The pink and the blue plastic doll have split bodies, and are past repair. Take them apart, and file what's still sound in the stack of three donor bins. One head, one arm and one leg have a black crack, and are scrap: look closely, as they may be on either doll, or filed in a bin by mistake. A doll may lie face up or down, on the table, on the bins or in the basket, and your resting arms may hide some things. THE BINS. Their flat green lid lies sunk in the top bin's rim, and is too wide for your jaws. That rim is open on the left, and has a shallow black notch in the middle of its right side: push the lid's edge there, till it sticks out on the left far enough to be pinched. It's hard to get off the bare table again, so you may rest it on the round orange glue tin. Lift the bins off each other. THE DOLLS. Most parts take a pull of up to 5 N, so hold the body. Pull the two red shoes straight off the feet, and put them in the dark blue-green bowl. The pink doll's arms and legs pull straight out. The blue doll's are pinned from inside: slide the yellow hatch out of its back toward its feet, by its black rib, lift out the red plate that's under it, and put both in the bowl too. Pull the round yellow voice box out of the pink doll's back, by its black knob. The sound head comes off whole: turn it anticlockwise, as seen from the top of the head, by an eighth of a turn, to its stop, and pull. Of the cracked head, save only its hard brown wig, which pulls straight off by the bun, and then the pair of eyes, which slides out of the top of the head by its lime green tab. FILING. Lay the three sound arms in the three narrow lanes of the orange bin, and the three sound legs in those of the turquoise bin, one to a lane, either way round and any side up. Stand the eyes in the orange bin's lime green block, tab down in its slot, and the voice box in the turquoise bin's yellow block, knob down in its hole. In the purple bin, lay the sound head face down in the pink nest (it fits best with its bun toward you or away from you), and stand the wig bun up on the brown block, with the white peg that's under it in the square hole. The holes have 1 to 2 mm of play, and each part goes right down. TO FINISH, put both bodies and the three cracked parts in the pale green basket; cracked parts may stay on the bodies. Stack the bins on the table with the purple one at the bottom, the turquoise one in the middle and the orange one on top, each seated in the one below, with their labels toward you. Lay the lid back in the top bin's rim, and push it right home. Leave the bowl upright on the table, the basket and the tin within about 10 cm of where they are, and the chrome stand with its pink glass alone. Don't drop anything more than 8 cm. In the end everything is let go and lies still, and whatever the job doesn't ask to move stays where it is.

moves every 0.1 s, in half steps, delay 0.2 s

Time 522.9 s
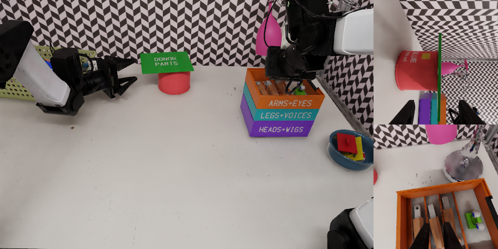C541 R558585396506567574600501491019 L465604426577504564501400505051

L522480535508498498500
L525478533514498499500
L527470529518500501500
L533458524522502501500
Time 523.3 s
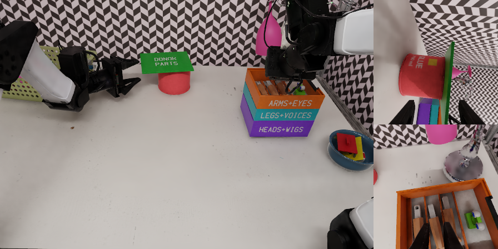C541 R558585396506567574600501491019 L466608431575508565500401513051

L529450517526504499500
L525448513526504499500
L520450507526504499500
L516448505524504499500
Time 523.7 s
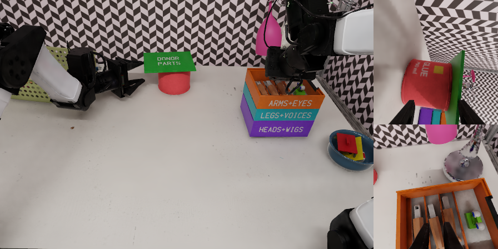C541 R558585396506567574600501491019 L469609434575509566500401514051

L516444505526504499500
L516444505526504499500
L516444505526504499460
L516444503526504499460
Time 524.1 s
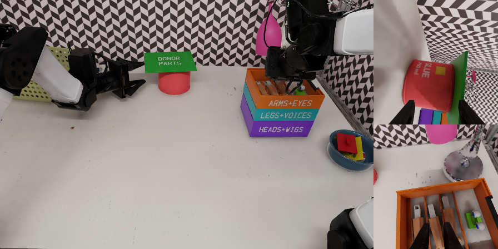C541 R558585396506567574600501491019 L469610434575510566500401514051

L514448503524502499469
L508456500522502501488
L500464502518500501500
L498470502514500501500
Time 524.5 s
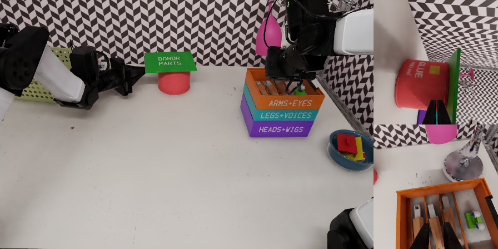C541 R558585396506567574600501491019 L471607434576506565500400509000

L496476502510500500500
L496484502
L496488500
L498490500
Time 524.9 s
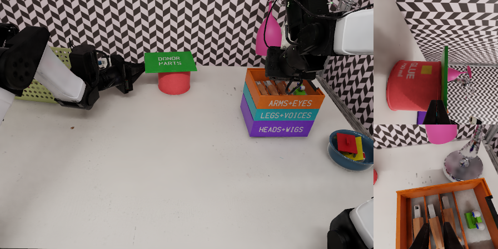C541 R558585396506567574600501491019 L471605435576503565501400504000

L498490500
L500490500
L500490500
L500490500
L500492500
L502492500
L502492500
L500492500
L500492500
L500494500
hold
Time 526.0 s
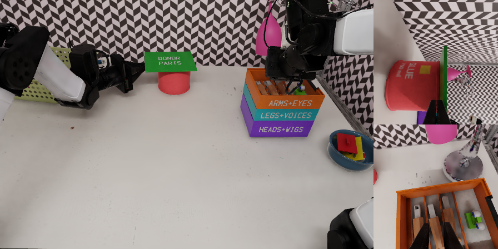C541 R558585396506567574600501491019 L471604435576502565501400503000

hold
L500504500
L500504500
hold
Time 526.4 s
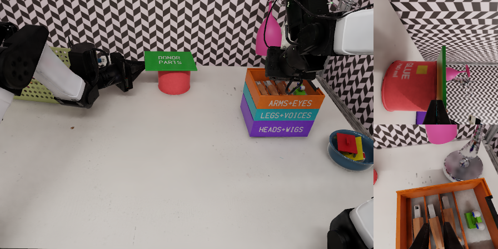C541 R558585396506567574600501491019 L471603435576502565501400503000

L500504500
hold
hold
L500504500
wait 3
L498504500
L498504500
L498510498
L500514496
L494516492
L491518488
L483518481
L477518477
L475512481
L479500485
L486492489
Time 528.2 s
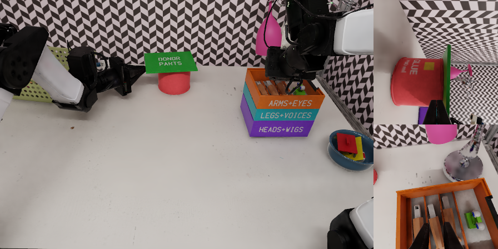C541 R558585396506567574600501491019 L469607432576504565501400505000

L492492490
L494494490
L494498490
L494494494
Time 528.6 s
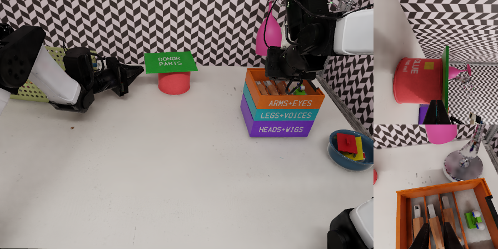C541 R558585396506567574600501491019 L468605432576503565501400504000

L494488496
L494484498
L496486498
L498494500500500500530
